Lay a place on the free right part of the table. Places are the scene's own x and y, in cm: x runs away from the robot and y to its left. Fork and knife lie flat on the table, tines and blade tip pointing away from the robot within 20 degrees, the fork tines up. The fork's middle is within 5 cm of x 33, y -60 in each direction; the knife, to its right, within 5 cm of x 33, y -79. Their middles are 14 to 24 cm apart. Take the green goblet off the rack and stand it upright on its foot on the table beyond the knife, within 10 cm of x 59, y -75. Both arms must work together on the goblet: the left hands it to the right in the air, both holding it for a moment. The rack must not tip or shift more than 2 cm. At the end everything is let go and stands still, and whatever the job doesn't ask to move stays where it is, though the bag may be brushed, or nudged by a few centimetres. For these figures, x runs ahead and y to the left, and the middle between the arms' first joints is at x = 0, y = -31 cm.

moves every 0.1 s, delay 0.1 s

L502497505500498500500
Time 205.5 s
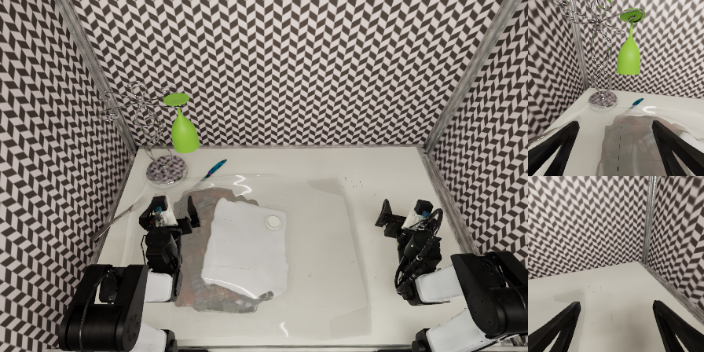C552 R597685373518506598598507482096 L434682373484504599599497516095

L503493509500496501500
L507483522500491502490
L509474533500486503490
L511466544500481505484
L508468548497476506489
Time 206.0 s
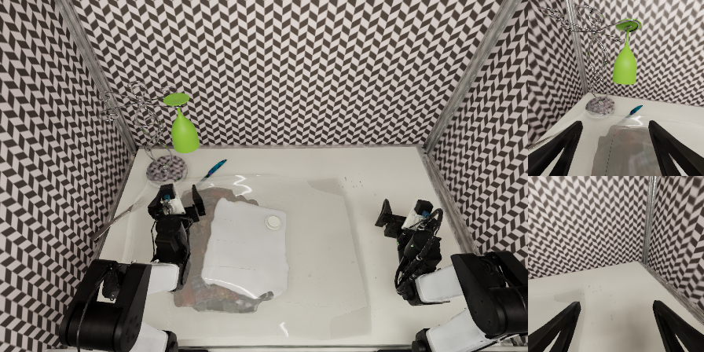C552 R597685373518506598598507482096 L439674381479501598598497521083

L506471549495472507484
L505472548493470507490
L505473546493470508485
L506473545492470508489
L505477539492472508487
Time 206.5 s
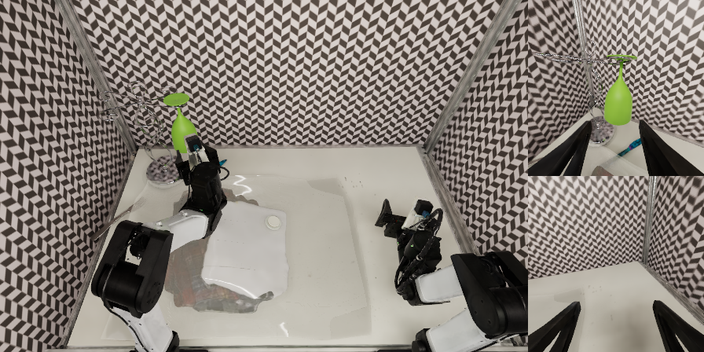C552 R597685373518506598598507482096 L447657404452497588588500548058

L506480535491475508492
L503489523491480507493
L502496515492485506500
L500504505492490504500
L500506502493494503500
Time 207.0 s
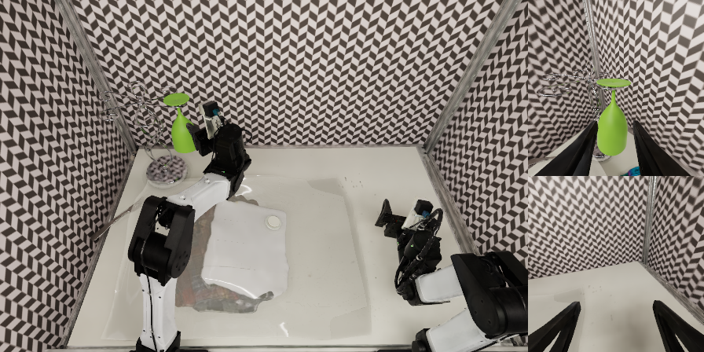C552 R597685373518506598598507482096 L450647417432496573573506568045

L501506501495497502500
L503504502496499502500
L503503503497500502500
L504503503
L503503503
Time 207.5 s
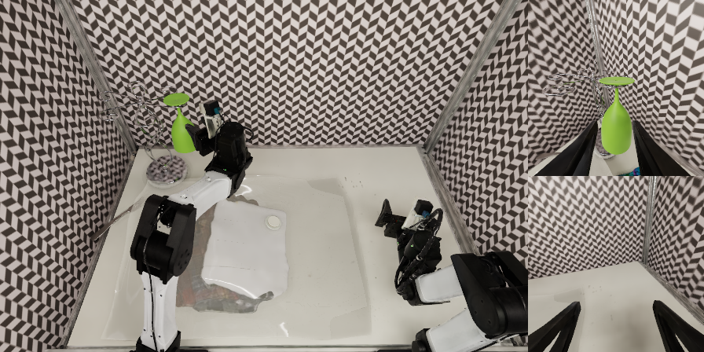C552 R597685373518506598598507482096 L449648417429497570570510571045

L503503502
L502502501
hold
hold
hold
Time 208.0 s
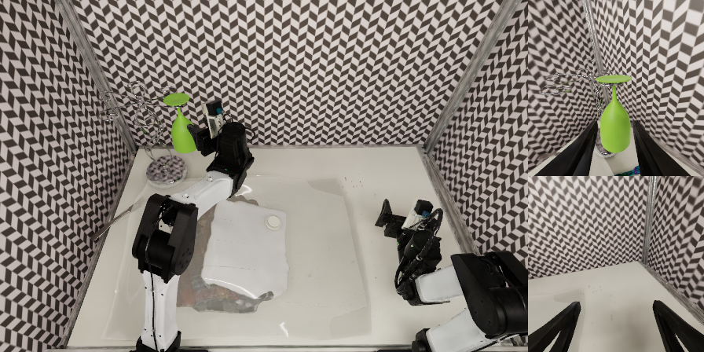C552 R597685373518506598598507482096 L450649417429498571570512570045

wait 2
L496500502502500501500
L493501505503500502500
L485503512507501506495
L478504518511502509495
L471502521513502511493
L469498520513502511495
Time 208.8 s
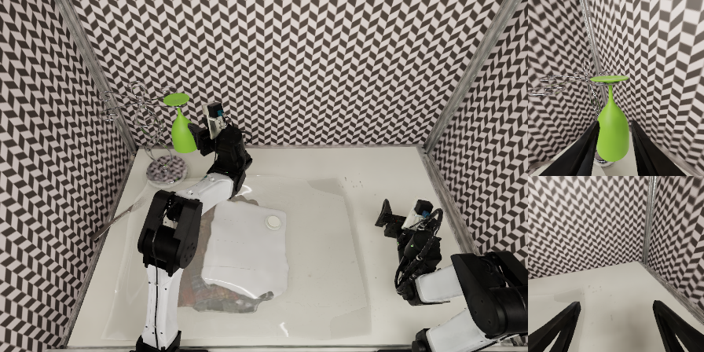C552 R597685373518506598598507482096 L448652421430491571570513570039

L478489514512502509500
L484480511512503507494
L488479509510503505494
L488483508508503504500
L489491506505502503500
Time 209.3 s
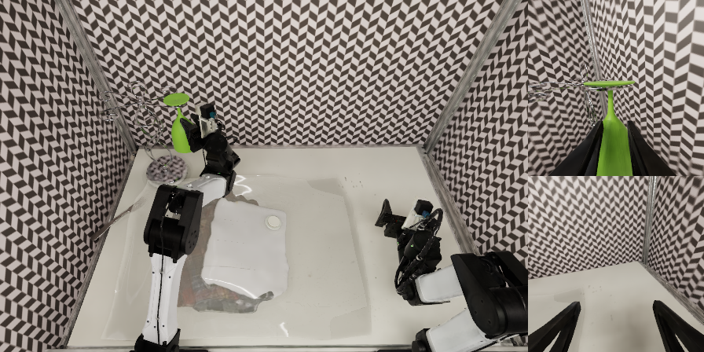C552 R597685373518506598598507482096 L441652428432478570569512571030

L489495506503502502495
L490496507502502501495
L490495508
L489496508
L490499508
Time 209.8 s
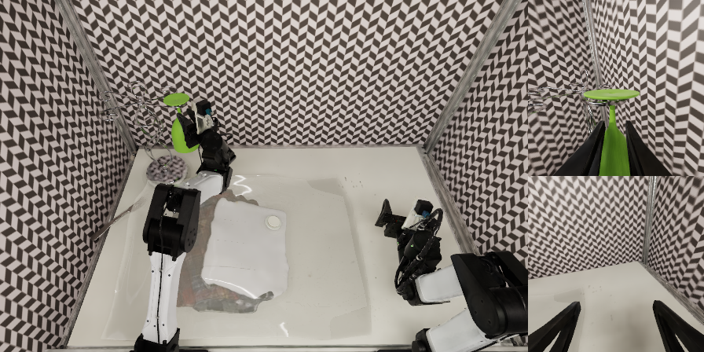C552 R597685373518506598598507482096 L438649429433475570569511571026

L490502508
L492503507
L493504505
L494503504
L495502503
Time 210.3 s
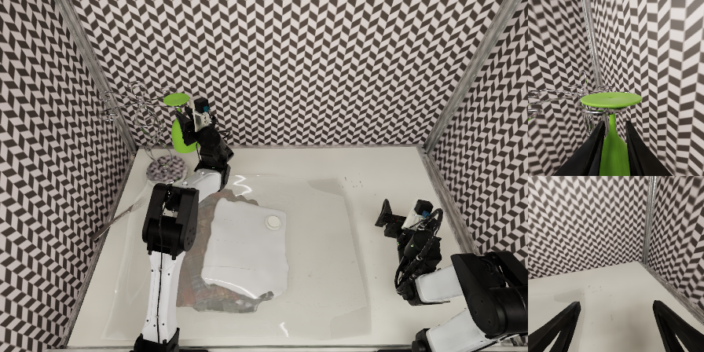C552 R597685373518506598598507482096 L437649431433475570569511571026

L495503503
L494502503
L495502503
L497502502
L499502501
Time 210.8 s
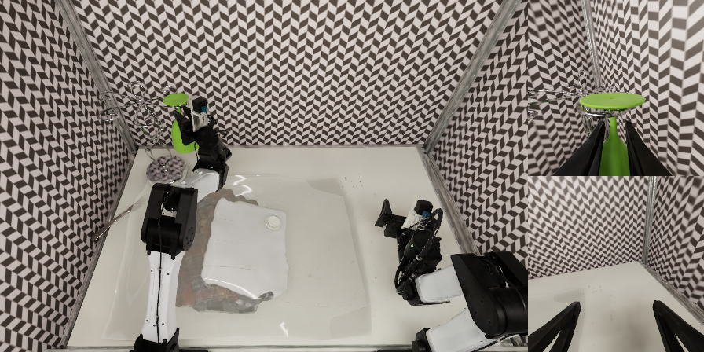C552 R597685373518506598598507482096 L435649432433475570570511571026

hold
hold
hold
hold
L501500500499499500492
L501500500499499500492
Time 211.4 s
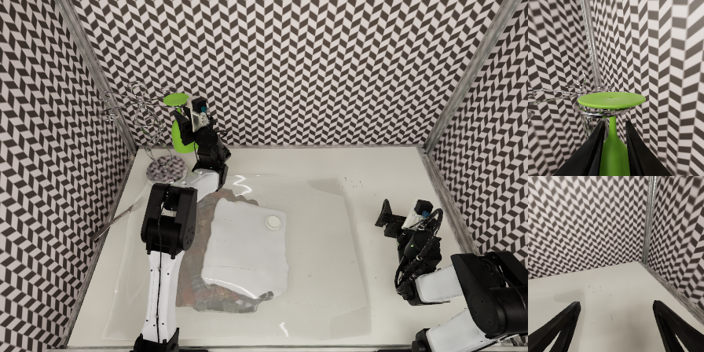C552 R597685373518506598598507482096 L435649432434475571571511570024

L501500499500499500486
L500500499500499500488
L500500499500499500491
L500502499499499500492
L500502499499499500495
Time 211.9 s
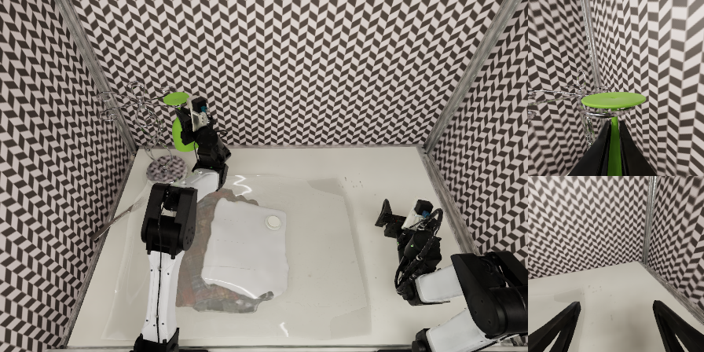C552 R597685373518506598598507482096 L435649432434474571571511570009

L499502499499499500495
L499502499
L499501499
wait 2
L500499499
L500497499
L502495498
L504493497
L507493495
L510492494
L511492493
L512492492
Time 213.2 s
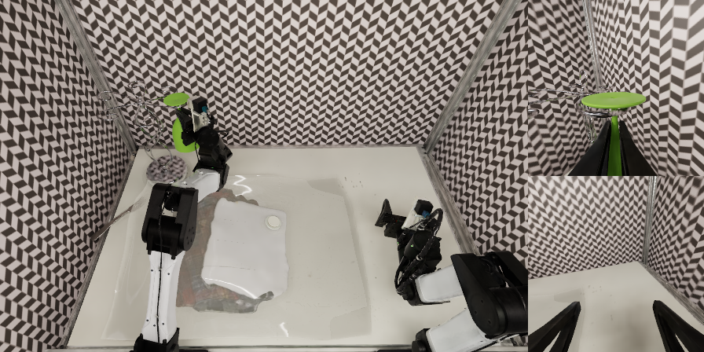C552 R597685373518506598598507482096 L436649431432475569569511571009

L511492491
L511492490
L509491489
L509491489
L509491489
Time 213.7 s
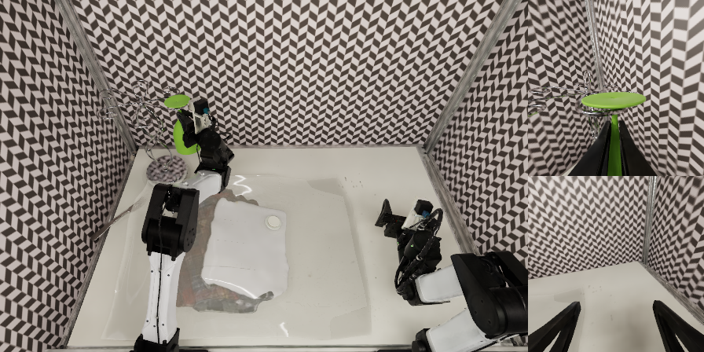C552 R597685373518506598598507482096 L437649429431475568568511572009

L509491490
L509491490
L509491490500503501491
L509491489500503501491
L510491489500503501491
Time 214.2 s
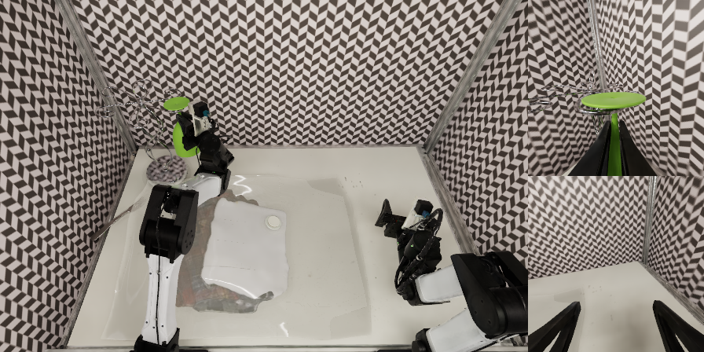C552 R597685373518506598598507482096 L437649426431475568568511572009

L509491490
L507491490
L506491490
L505491490
L504491491
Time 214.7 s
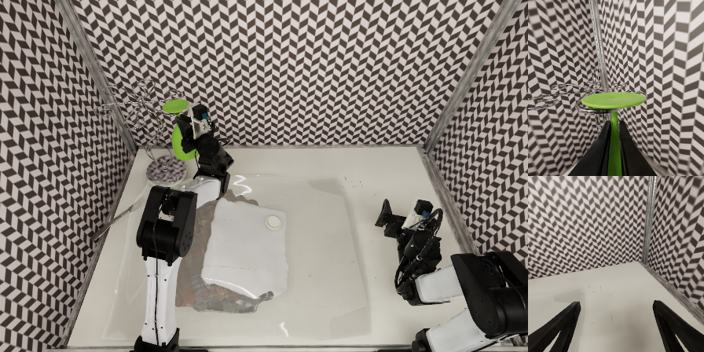C552 R597685373518506598598507482096 L437649423431475569568511572009

L503491491
L502491491
L500490491501503501491
L498490492501503501491
L496489492501503501491
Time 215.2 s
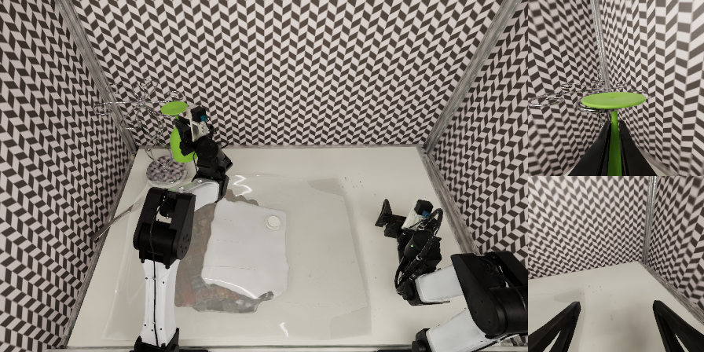C552 R597685373518506598598507482096 L436649421432476569568512572009

L498489494501503501491
L498489495502503501491
L498489496502503501491
L498489496502503500491
L498489496502503500491
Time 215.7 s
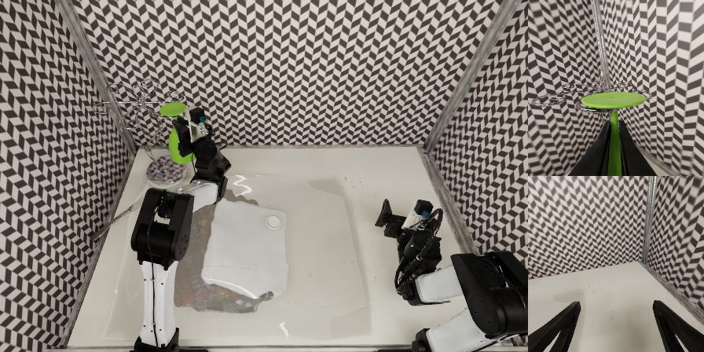C552 R597685373518506598598507482096 L435649420432476569568512572009

L499489496502503500491
L499489496502503500491
L499489496502503500491
L499489496502503500491
L499489497
L500489498503502500491
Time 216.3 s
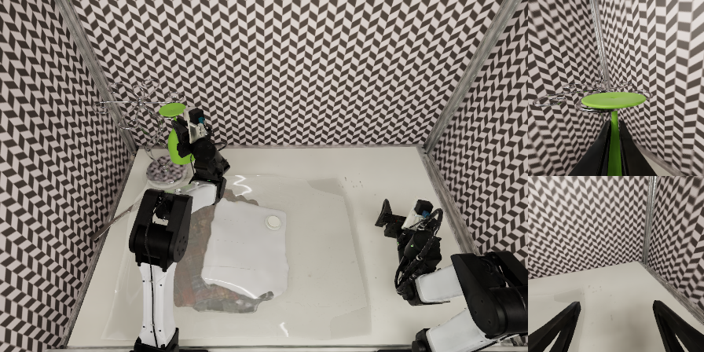C552 R597685373518506598598507482096 L435649419433476570569513571009

L500489499503501500491
L500490498503501500491
L499491498503500500491
L499493498
L499496499
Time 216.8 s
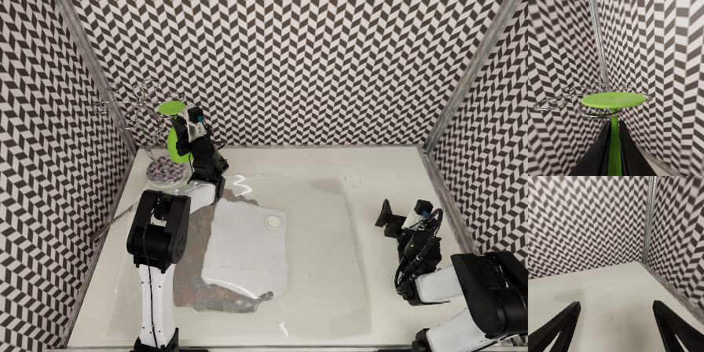C552 R597685373518506598598507482096 L435647419434476571570513570009

L500497499
L500497499
L500498500
hold
hold
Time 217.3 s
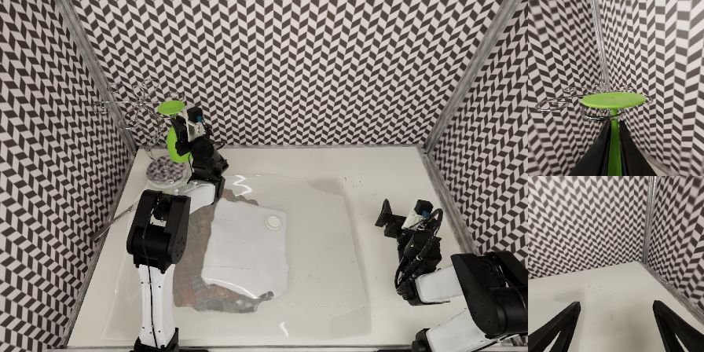C552 R597685373518506598598507482096 L435646419434475571570512570009

hold
hold
hold
hold
hold
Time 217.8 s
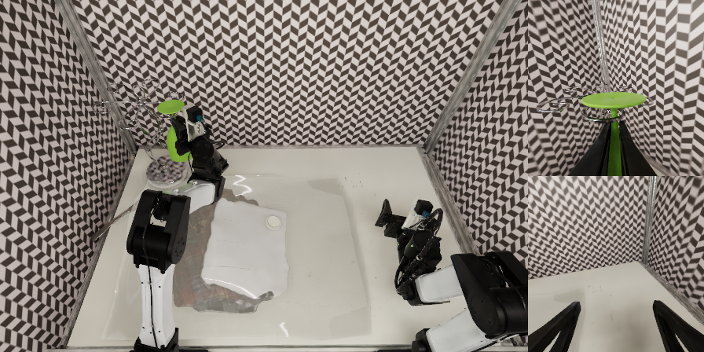C552 R597685373518506598598507482096 L435645419434474570570511570009

L500503501
L500503501
L500503501
L500503499499500502491
L500503498498501504491
L501503496497501508491
L501504495496502511491
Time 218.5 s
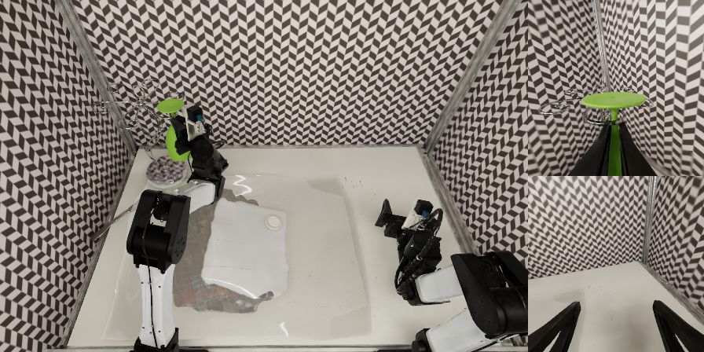C552 R597685373518506598598507482096 L435645418434473570570512571009

L500505494496502510491
L500503493497502507491
L500501493498502504491
L501499492499502503491
L500496491
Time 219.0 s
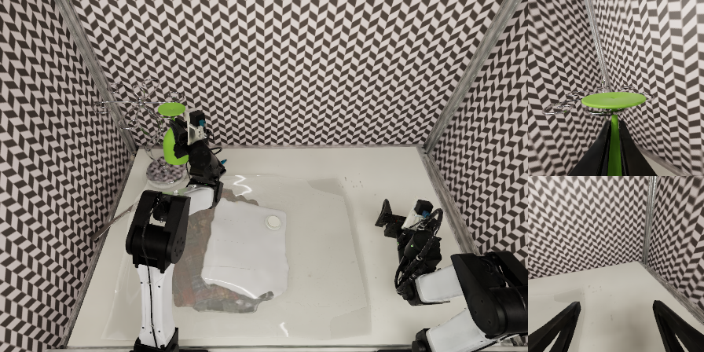C552 R597685373518506598598507482096 L435647417437470572569521569009

L499493490
L499491489
L498492489
L498494489
L498495490
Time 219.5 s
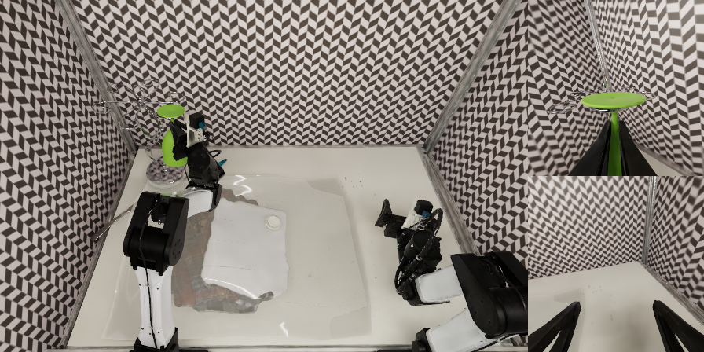C552 R597685373518506598598507482096 L434647415437470572569522569009

L497495490
L497495490
L497495489
L497495489
L497494490
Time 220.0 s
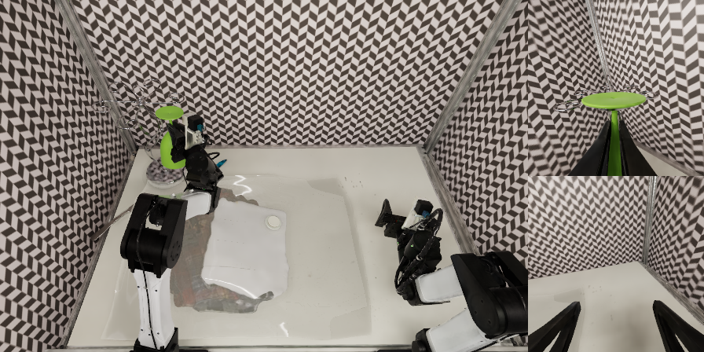C552 R597685373518506598598507482096 L434647413437470572569522569009

L496494490
L495495491
L495496492
L495496492
L495496492
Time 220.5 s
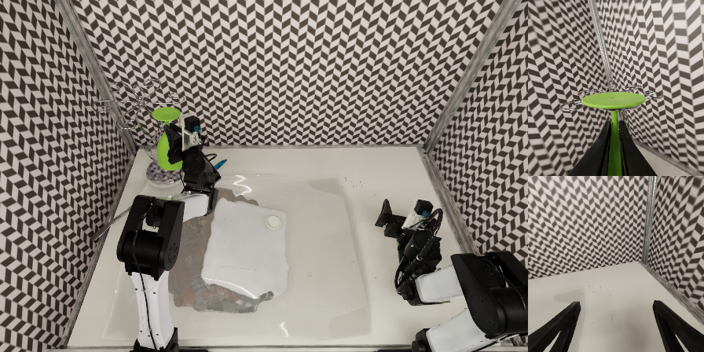C552 R597685373518506598598507482096 L432646411437470572568522569009

L495496492
L495495493
L494496493
L494497494
L493497494
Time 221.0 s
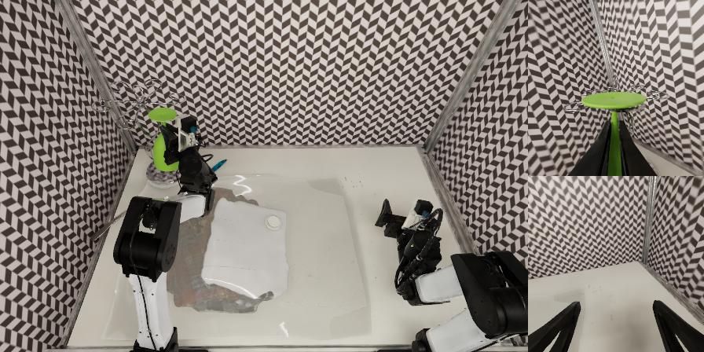C552 R597685373518506598598507482096 L429646410437469572568523570009

L493497495
L494498496
L495498496
L498499497
L499499497
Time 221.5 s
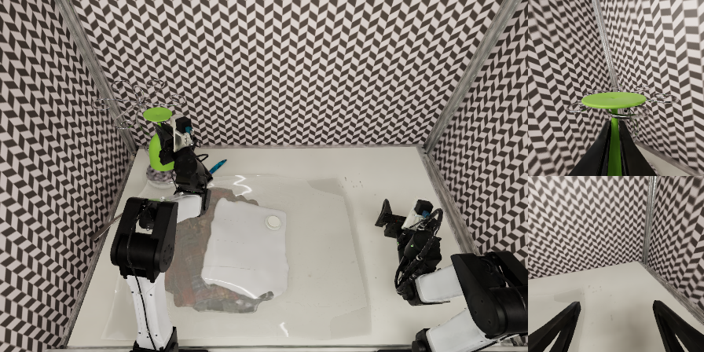C552 R597685373518506598598507482096 L427645410437469571568522570009

L500500497
L500500497
L500500496
L500500496
L500499497
hold
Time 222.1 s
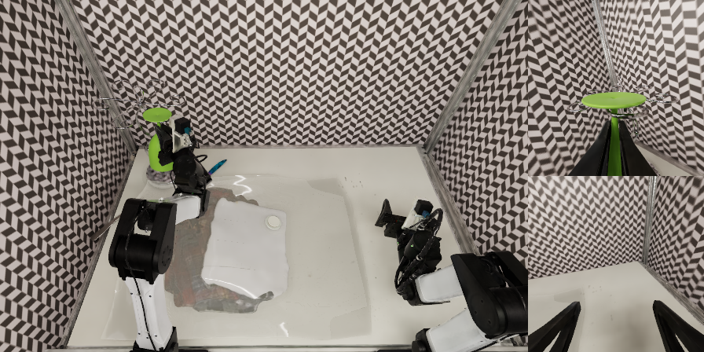C552 R597685373518506598598507482096 L427645409438469572569522569009

hold
L501503501
L501502501
L500501500
hold
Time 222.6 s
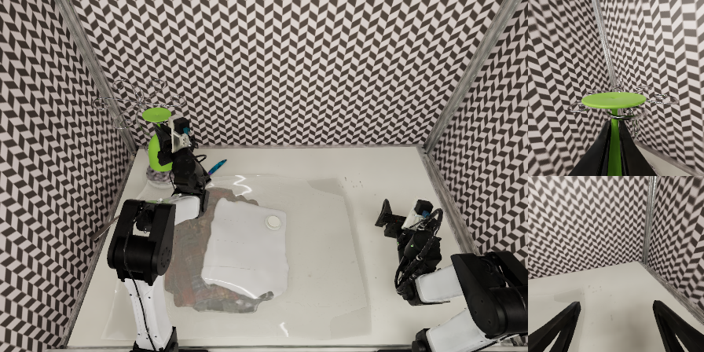C552 R597685373518506598598507482096 L427645409438469572570522568009

L499501501
L498501503499500501491
L496501505499500502491
L494502507499500503491
L493502509499500503491
L493502511
L495503514
L496506516
